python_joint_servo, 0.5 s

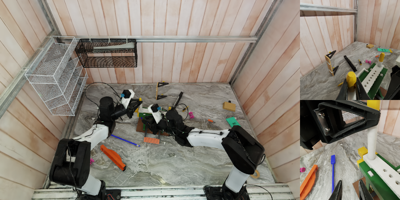R joints 46 102 53 32 -13 7, 334 83 161, 50 82 -28, 81 -56 -20, 27. L joints -10 89 47 36 46 6, 399 112 233, 55 -83 -8, -83 -55 -1, 13. Camera -123 71 887, 63 -2 -78, -2 -100 0
right.servo_j([0.796, 1.775, 0.933, 0.563, -0.220, 0.129])
right.gripper.move(0.027)
left.servo_j([-0.178, 1.548, 0.813, 0.620, 0.806, 0.099])
left.gripper.move(0.013)

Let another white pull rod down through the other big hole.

left.servo_j([-0.187, 1.613, 0.742, 0.771, 0.779, 0.112])
left.gripper.move(0.000)
